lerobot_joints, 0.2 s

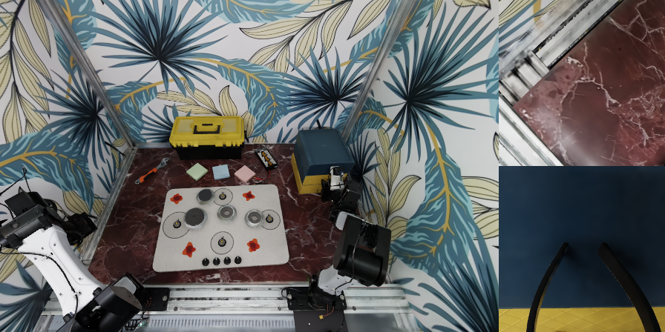R joints -23 88 35 31 -25 -11, 409 -402 124, 92 6 -38, 7 -100 1, 31. L joints 49 58 70 -80 1 1, 135 448 228, 25 27 -93, 73 -69 -1, 76. Camera -113 -64 888, 62 -1 -78, -1 -100 1
{"right_j1.pos": -23.1, "right_j2.pos": 88.4, "right_j3.pos": 35.0, "right_j4.pos": 30.7, "right_j5.pos": -25.5, "right_j6.pos": -10.8, "right_grip.pos": 33, "left_j1.pos": 48.8, "left_j2.pos": 57.5, "left_j3.pos": 70.2, "left_j4.pos": -80.0, "left_j5.pos": 1.2, "left_j6.pos": 1.1, "left_grip.pos": 80}

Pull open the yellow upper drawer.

{"right_j1.pos": -23.1, "right_j2.pos": 88.4, "right_j3.pos": 35.0, "right_j4.pos": 30.6, "right_j5.pos": -25.5, "right_j6.pos": -10.8, "right_grip.pos": 20, "left_j1.pos": 48.8, "left_j2.pos": 57.5, "left_j3.pos": 70.2, "left_j4.pos": -80.0, "left_j5.pos": 1.2, "left_j6.pos": 1.1, "left_grip.pos": 81}
